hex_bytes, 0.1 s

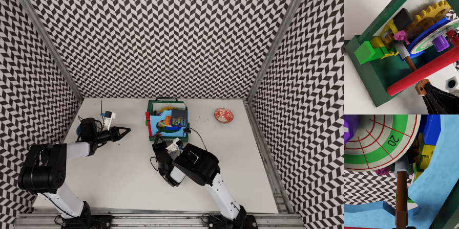R -73 787 492, -22 5 97, 14 99 -2, 6. L -227 736 505, 84 25 49, 50 -69 -52, 23. Camera 870, 0 77 64, 100 0 0

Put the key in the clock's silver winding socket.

800800800800800800FFF800800800800800800BC7
